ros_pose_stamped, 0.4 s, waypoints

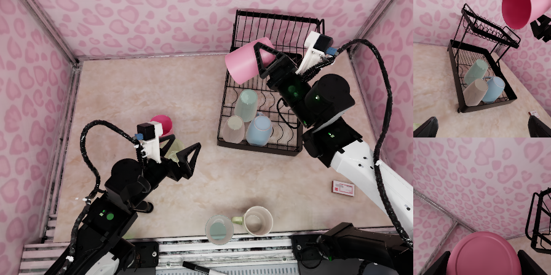R 424 -95 393, 88 48 8, 35 -52 -78, 69. L 264 105 253, 74 -64 -22, -48 -72 50, 90. Camera 27 52 860, 38 -1 -93, -4 -100 -1
right_pose: {position: {x: 0.4237, y: -0.0948, z: 0.3934}, orientation: {x: -0.666, y: 0.134, z: -0.563, w: 0.471}}
right_gripper: {position: 0.0685}
left_pose: {position: {x: 0.2635, y: 0.1051, z: 0.2528}, orientation: {x: 0.779, y: -0.070, z: 0.504, w: 0.366}}
left_gripper: {position: 0.0899}

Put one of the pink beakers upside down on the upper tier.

right_pose: {position: {x: 0.4856, y: -0.1234, z: 0.3908}, orientation: {x: -0.749, y: -0.075, z: -0.579, w: 0.313}}
right_gripper: {position: 0.0277}
left_pose: {position: {x: 0.2681, y: 0.1325, z: 0.1863}, orientation: {x: 0.871, y: -0.105, z: 0.442, w: 0.185}}
left_gripper: {position: 0.0901}
